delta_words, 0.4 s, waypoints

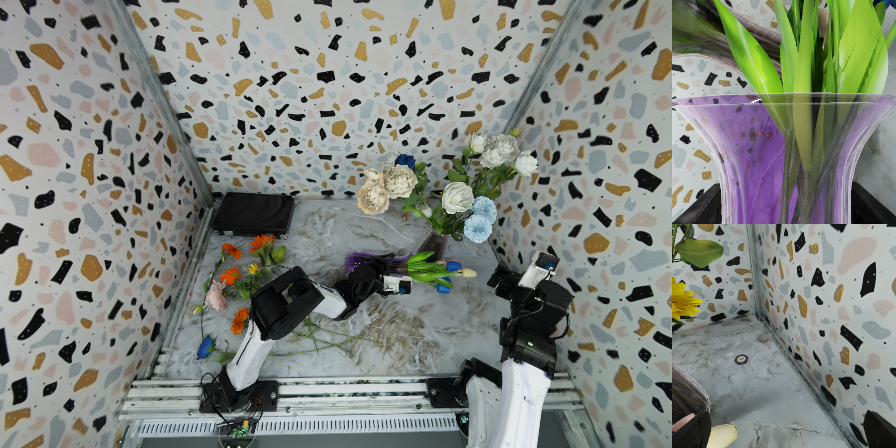R 485 616 364, 44 25 86, 89 -1 -45, 93. L 197 778 475, 73 20 65, 20 85 -49, 72. Camera 881, 1 76 64, 100 -1 0

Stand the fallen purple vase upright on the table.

R right 0 L left 146 up 14 away 58 tipnear 3 cw 8 tipright 7 close 10
